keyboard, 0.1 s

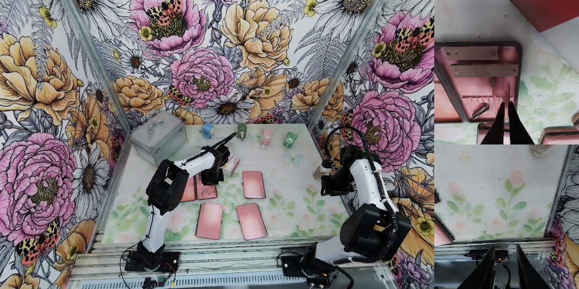R 470 731 359, 0 100 -1, 100 0 -2, 33. L -6 855 463, 1 100 1, 99 -1 12, 7. Camera 885, 2 76 64, 100 -2 0

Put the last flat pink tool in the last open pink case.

R> x1 L> x6
